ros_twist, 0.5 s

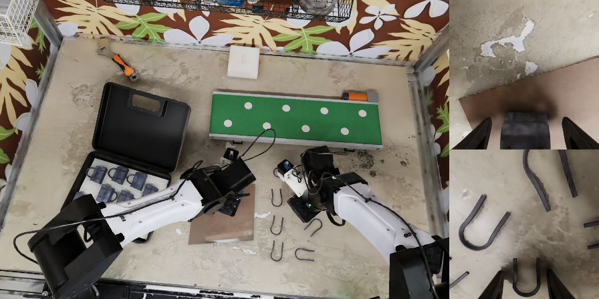R 269 -199 15, 9 9 -99, 68 -74 0, 46. L 274 18 29, 27 -7 -96, -30 -95 -1, 74. Camera 62 -3 875, 37 2 -93, 8 -100 1

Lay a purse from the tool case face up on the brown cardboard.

right_twist: {linear: {x: 0.000, y: 0.000, z: 0.000}, angular: {x: 0.00, y: 0.00, z: 0.00}}
right_gripper: {position: 0.046}
left_twist: {linear: {x: 0.005, y: -0.003, z: 0.007}, angular: {x: 0.19, y: 0.63, z: 0.03}}
left_gripper: {position: 0.074}
